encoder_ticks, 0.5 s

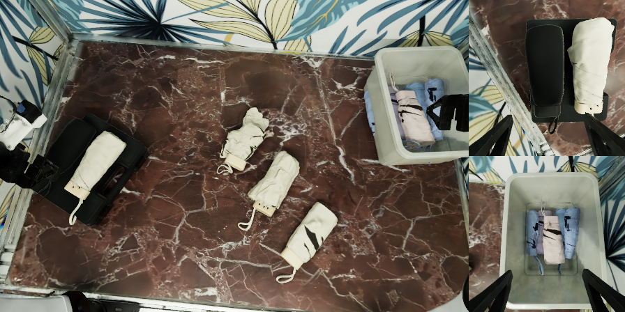R joints -19 114 114 -60 -14 -23, 482 -425 210, 52 7 -85, 14 -99 0, 93. L joints 32 96 83 -67 16 55, 315 447 148, 26 -14 -96, -42 -91 1, 93. Camera 149 4 764, 32 3 -95, 9 -100 0
1833,3341,3350,1362,1886,1788,93,2411,3141,2997,1281,2228,2675,93

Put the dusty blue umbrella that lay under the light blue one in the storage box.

1833,3346,3349,1362,1889,1787,94,2411,3141,2997,1281,2228,2675,94
